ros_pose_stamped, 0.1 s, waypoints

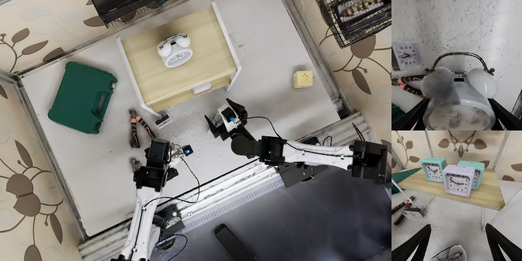R 276 -84 159, 91 18 -36, 20 -98 0, 87. L 209 159 85, 14 -11 -98, -99 -3 -13, 84. Camera 203 41 1104, 5 -3 -100, -43 -90 0
right_pose: {position: {x: 0.2763, y: -0.0841, z: 0.1594}, orientation: {x: -0.822, y: -0.081, z: -0.561, w: 0.057}}
right_gripper: {position: 0.0875}
left_pose: {position: {x: 0.2091, y: 0.1595, z: 0.0849}, orientation: {x: -0.712, y: 0.697, z: -0.087, w: 0.009}}
left_gripper: {position: 0.0840}

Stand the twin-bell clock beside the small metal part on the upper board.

right_pose: {position: {x: 0.2316, y: -0.0849, z: 0.1394}, orientation: {x: -0.791, y: -0.200, z: -0.550, w: 0.177}}
right_gripper: {position: 0.0942}
left_pose: {position: {x: 0.2275, y: 0.1285, z: 0.1549}, orientation: {x: -0.766, y: 0.603, z: -0.220, w: 0.006}}
left_gripper: {position: 0.0425}
